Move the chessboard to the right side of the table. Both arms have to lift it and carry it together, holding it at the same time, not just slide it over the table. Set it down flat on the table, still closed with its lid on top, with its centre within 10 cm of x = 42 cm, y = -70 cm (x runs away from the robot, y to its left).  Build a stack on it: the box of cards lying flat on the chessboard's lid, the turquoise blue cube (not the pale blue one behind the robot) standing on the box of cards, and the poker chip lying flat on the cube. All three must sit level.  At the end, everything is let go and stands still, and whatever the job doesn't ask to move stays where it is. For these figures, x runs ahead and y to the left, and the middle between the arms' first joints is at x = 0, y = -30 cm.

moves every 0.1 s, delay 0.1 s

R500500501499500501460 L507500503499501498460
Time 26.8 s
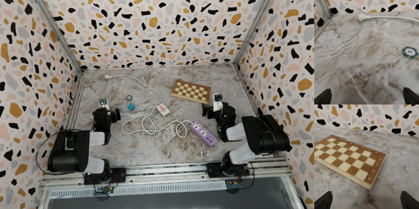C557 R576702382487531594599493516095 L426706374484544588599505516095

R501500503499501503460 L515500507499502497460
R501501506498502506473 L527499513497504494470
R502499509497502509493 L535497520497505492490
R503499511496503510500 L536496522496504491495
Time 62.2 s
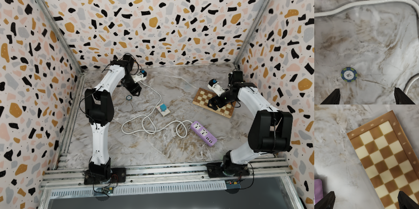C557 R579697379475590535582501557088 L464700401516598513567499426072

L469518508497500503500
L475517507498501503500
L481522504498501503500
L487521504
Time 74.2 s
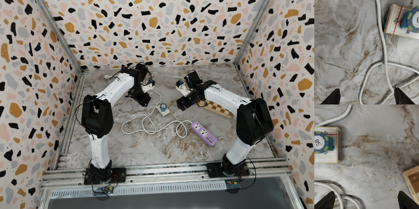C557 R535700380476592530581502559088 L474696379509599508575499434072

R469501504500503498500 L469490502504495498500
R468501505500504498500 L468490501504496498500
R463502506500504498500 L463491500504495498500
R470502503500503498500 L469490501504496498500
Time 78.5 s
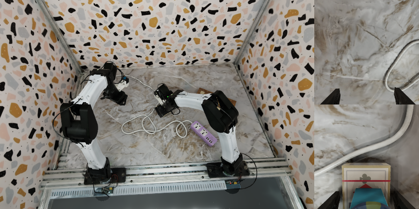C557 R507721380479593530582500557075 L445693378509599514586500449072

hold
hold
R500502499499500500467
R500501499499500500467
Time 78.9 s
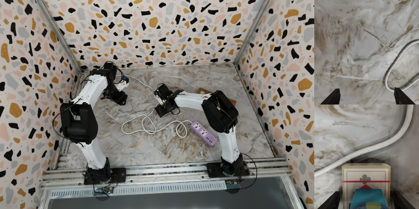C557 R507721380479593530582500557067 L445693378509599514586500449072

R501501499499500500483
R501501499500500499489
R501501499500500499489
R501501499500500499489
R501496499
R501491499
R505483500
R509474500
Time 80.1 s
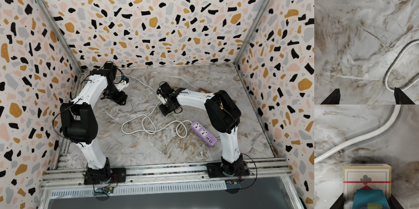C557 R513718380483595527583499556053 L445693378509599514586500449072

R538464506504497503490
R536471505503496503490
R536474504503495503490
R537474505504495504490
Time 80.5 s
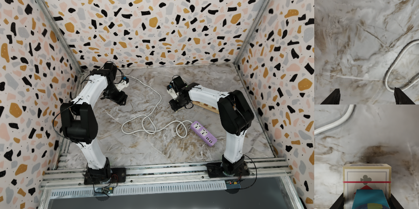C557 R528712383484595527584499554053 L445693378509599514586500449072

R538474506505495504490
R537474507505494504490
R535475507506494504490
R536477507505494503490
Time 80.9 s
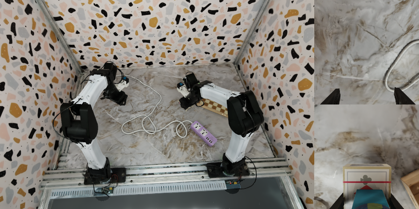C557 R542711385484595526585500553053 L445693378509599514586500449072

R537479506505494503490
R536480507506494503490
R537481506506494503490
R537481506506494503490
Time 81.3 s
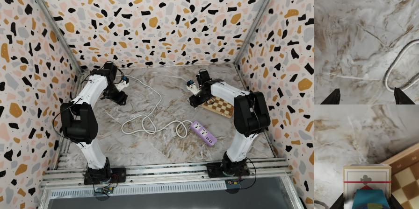C557 R556710387483595526585501553053 L445693378509599514586500449072

R536480507506494503490
R536480507506494503490
R536481507506493503490
R534481507506493503490
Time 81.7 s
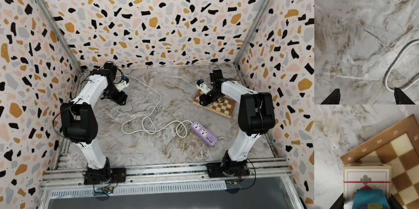C557 R569711389483595526585501552053 L445693378509599514586500449072

R531484509506493503490
R525486510507493502490
R520489512506493502490
R512490510506494502490
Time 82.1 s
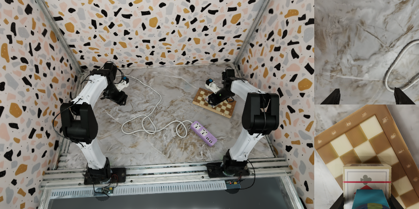C557 R582710389482595526585501553053 L445693378509599514586500449072

R508492511506495502490
R506492510506495502490
R506494511506496503490
R506495511506496503490
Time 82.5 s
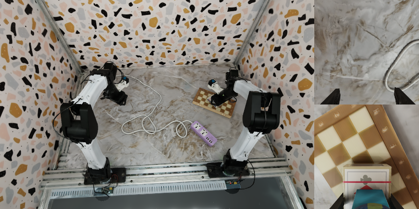C557 R587712390482595526584501555053 L445693378509599514586500449072

R503492510506497502490
R500492510506497502490
R499495509505497502490
R499497508505497502490
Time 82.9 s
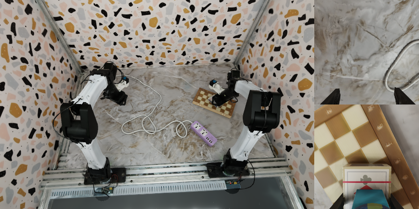C557 R588713391481595526583501555053 L445693378509599514586500449072

R499498507505497502490
R498499506504497502490
R498498504503498502490
R498498503503498502490
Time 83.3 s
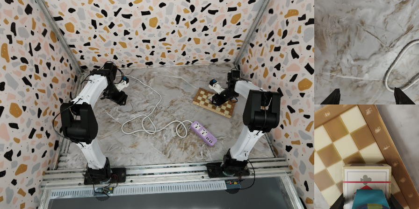C557 R588714392481594528583500556053 L445693378509599514586500449072

R498498503502498502490
R498498503502498502490
R498498503502498502490
R498498502502498502490
R498498502
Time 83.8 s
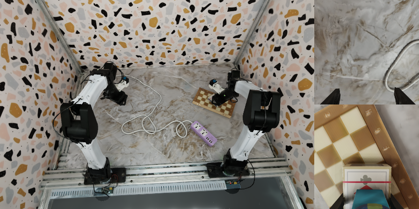C557 R588714392480594529583500556053 L445693378509599514586500449072

R498498501
R499497500
R500498500
R500498500
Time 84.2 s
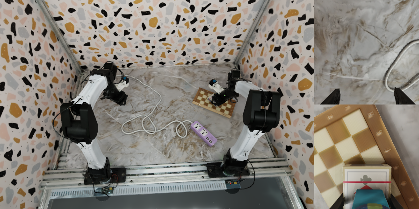C557 R588714393478593529582501557053 L445693378509599514586500449072

R501498500
R501498500
R501498500
R501498500
R500498500
R500498500
R500498500
R500498500
R500498500
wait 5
R500498500501500499536
R501498500501500499536
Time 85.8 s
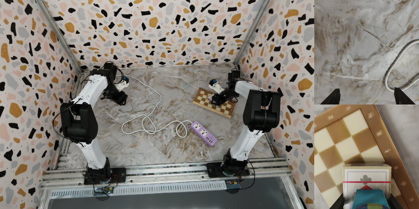C557 R588714392478593529582501557059 L445693378509599514586500449072

R501499501500500499523
hold
hold
hold
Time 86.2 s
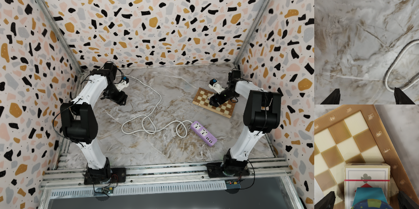C557 R588713392478593530582501557087 L445693378509599514586500449072

R501495500
R501488500
R501471501
R500456501
R501442498
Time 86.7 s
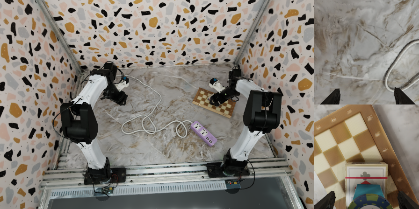C557 R588709393479593529582501557087 L445693378509599514586500449072

R502437493
R507443481
R511451471496500501500
R512467467495500501500
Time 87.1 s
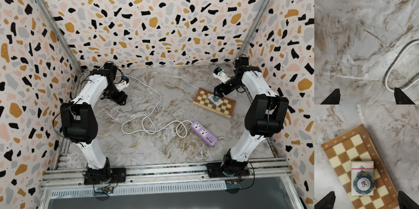C557 R589690394480592533582497557087 L445693378509599514586500449072

R509476471496499502500
R502487481497498502500
R499493490498497502500
R497495496499498502500
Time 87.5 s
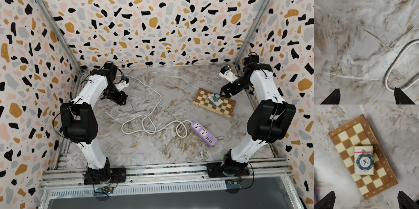C557 R594683387481593531583499555087 L445693378509599514586500449072

R497495498
R498495500
R498495500
R498496500
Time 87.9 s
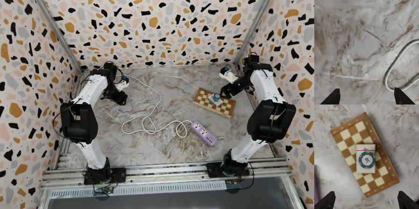C557 R593683386480594529583500556087 L445693378509599514586500449072

R499497500
hold
hold
hold
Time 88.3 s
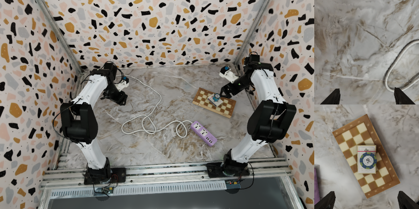C557 R593682386479593529582501557087 L445693378509599514586500449072

hold
hold
hold
hold
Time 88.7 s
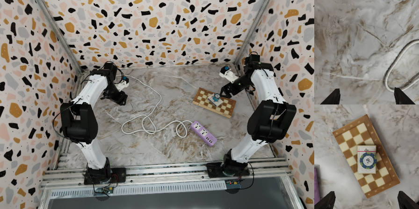C557 R593682386478593529582501557087 L445693378509599514586500449072

hold
hold
hold
hold
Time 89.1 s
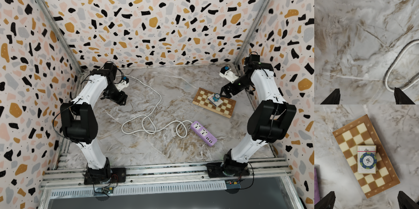C557 R593682386478593529582501557088 L445693378509599514586500449072

hold
hold
hold
hold
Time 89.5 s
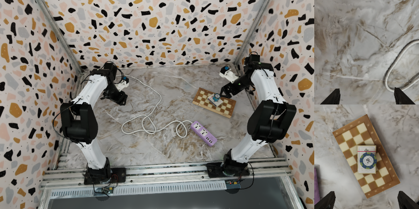C557 R593682386478593529582501557088 L445693378509599514586500449072

done
